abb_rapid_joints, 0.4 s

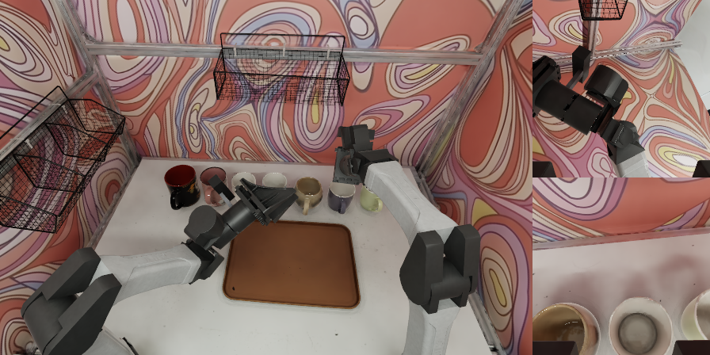R joints 14 115 108 -38 11 15, 512 -199 167, 71 -2 -70, -7 -100 -4, 21. L joints -38 92 47 66 13 -90, 313 -39 318, 59 -73 35, -29 21 93, 32. Camera -85 -11 790, 69 5 -72, 6 -100 -1
T_ROB_R: MoveAbsJ [14.4,115.5,108.0,-38.4,11.4,14.8], vmax, fine, tool0;
T_ROB_R: g_MoveTo 20.9;
T_ROB_L: MoveAbsJ [-37.6,91.8,46.6,66.2,12.5,-89.6], vmax, fine, tool0;
T_ROB_L: g_MoveTo 31.5;

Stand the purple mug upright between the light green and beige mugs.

T_ROB_R: MoveAbsJ [15.1,111.6,105.4,-41.1,12.0,15.3], vmax, fine, tool0;
T_ROB_R: g_MoveTo 20.7;
T_ROB_L: g_MoveTo 30.9;
